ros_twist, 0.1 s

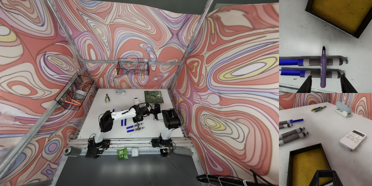R 338 -135 83, 46 83 -32, 87 -49 -2, 24. L 196 -63 91, 9 2 -100, 28 -96 1, 45. Camera -135 -55 921, 66 -3 -75, -2 -100 3

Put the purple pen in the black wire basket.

right_twist: {linear: {x: 0.000, y: 0.000, z: 0.000}, angular: {x: 0.00, y: 0.00, z: 0.00}}
right_gripper: {position: 0.000}
left_twist: {linear: {x: -0.002, y: 0.000, z: -0.006}, angular: {x: 0.00, y: 0.00, z: 0.00}}
left_gripper: {position: 0.045}
